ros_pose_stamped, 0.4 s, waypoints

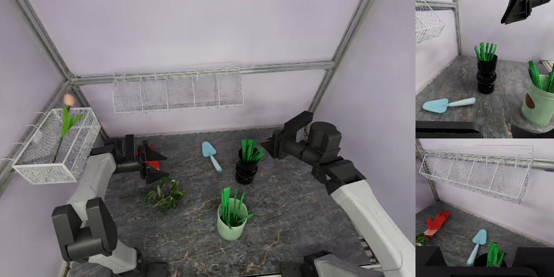R 342 -150 323, 77 58 -27, 60 -80 -3, 27. L 317 217 221, 26 -95 -18, -96 -27 2, 74. Camera -96 43 858, 66 1 -75, 0 -100 -2
right_pose: {position: {x: 0.3422, y: -0.1503, z: 0.3232}, orientation: {x: -0.760, y: -0.242, z: -0.568, w: 0.202}}
right_gripper: {position: 0.0273}
left_pose: {position: {x: 0.3170, y: 0.2168, z: 0.2214}, orientation: {x: 0.613, y: -0.460, z: 0.507, w: 0.394}}
left_gripper: {position: 0.0740}

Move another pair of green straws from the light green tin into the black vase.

right_pose: {position: {x: 0.2748, y: -0.1286, z: 0.2705}, orientation: {x: -0.748, y: -0.289, z: -0.465, w: 0.376}}
right_gripper: {position: 0.0276}
left_pose: {position: {x: 0.3170, y: 0.2167, z: 0.2215}, orientation: {x: 0.613, y: -0.460, z: 0.507, w: 0.393}}
left_gripper: {position: 0.0737}
